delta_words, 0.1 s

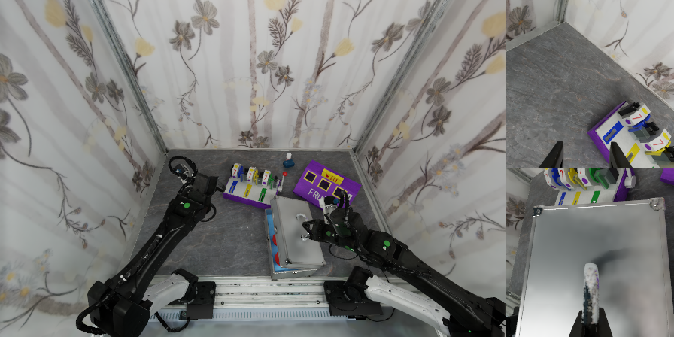R 196 684 304, -53 64 56, 81 58 11, 10. L -195 631 442, -28 53 80, 78 -36 51, 37. Camera 901, 1 77 63, 100 -1 0

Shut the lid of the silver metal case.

R left 4 down 4 cw 2 tipright 3 close 4 L right 0 open 1
